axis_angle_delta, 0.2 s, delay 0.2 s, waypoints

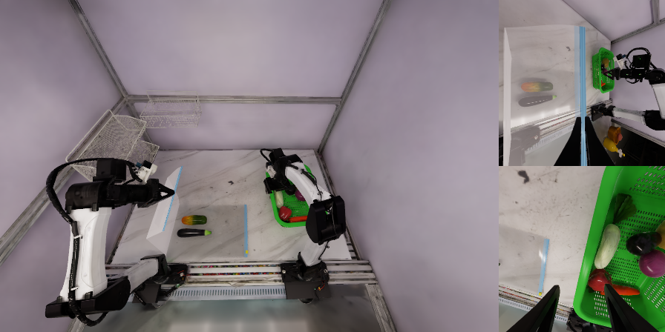R 328 -186 160, 10 12 -99, 30 -95 -9, 61. L 205 219 351, 42 -60 -68, 2 -75 67, 3. Camera -122 -47 911, 63 -3 -78, -2 -100 2

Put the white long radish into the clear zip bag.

right position: 1.4 -6.5 -1.5; rotation: 0.01 0.60 -0.80 12.6; gripper: 6.2
left position: -0.3 -0.1 0.2; rotation: -0.23 -0.91 -0.35 0.7; gripper: 0.0
